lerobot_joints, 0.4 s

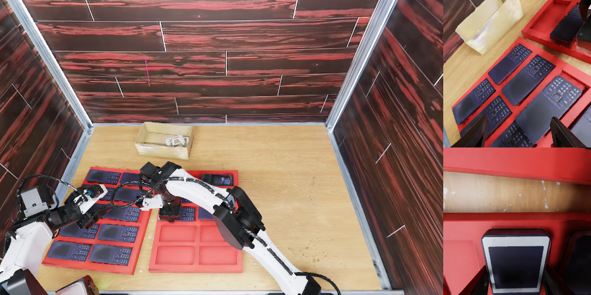R joints 55 141 127 -72 -4 -35, 279 102 39, -1 9 -100, 100 0 -1, 53. L joints 29 64 36 -28 44 73, 282 325 126, 68 -42 -61, -70 -62 -35, 65. Camera -109 -79 879, 63 1 -77, 0 -100 -1
{"right_j1.pos": 54.6, "right_j2.pos": 140.7, "right_j3.pos": 126.9, "right_j4.pos": -71.8, "right_j5.pos": -3.7, "right_j6.pos": -35.4, "right_grip.pos": 60, "left_j1.pos": 28.8, "left_j2.pos": 64.4, "left_j3.pos": 35.6, "left_j4.pos": -27.6, "left_j5.pos": 43.6, "left_j6.pos": 72.6, "left_grip.pos": 73}

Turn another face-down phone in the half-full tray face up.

{"right_j1.pos": 54.6, "right_j2.pos": 140.8, "right_j3.pos": 127.3, "right_j4.pos": -71.9, "right_j5.pos": -3.7, "right_j6.pos": -35.4, "right_grip.pos": 77, "left_j1.pos": 28.8, "left_j2.pos": 64.4, "left_j3.pos": 35.6, "left_j4.pos": -27.6, "left_j5.pos": 43.6, "left_j6.pos": 72.6, "left_grip.pos": 72}
